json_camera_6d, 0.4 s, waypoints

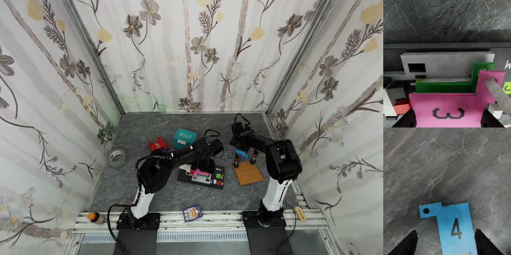R 317 114 1018, 28 23 93, 84 41 -35, 71. L 61 241 874, 1 64 77, 98 15 -14, 76. Camera 908, 0 -63 -78
{"right": {"position": [0.317, 0.114, 1.018], "rotation": [0.459, -0.885, 0.078, 0.844, 0.407, -0.349], "gripper": 0.071}, "left": {"position": [0.061, 0.241, 0.874], "rotation": [0.202, -0.756, 0.623, 0.979, 0.150, -0.135], "gripper": 0.076}}

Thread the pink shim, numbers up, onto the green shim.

{"right": {"position": [0.317, 0.114, 1.018], "rotation": [0.458, -0.886, 0.076, 0.844, 0.407, -0.350], "gripper": 0.072}, "left": {"position": [0.061, 0.247, 0.881], "rotation": [0.194, -0.758, 0.622, 0.981, 0.150, -0.123], "gripper": 0.072}}
